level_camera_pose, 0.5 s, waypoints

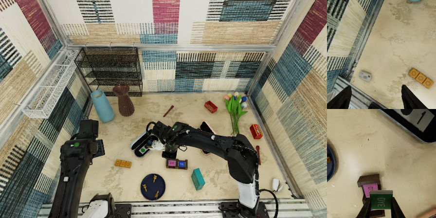R 19 793 352, -11 99 9, 21 -6 98, 29. L -334 668 309, -43 84 34, 87 28 41, 71. Camera 875, -1 77 63, 100 1 0
R505698338489599509521494598029 L417667327457584534587528541071

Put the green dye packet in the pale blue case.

R486702359483597515562499578023 L417667327457584534587528541072
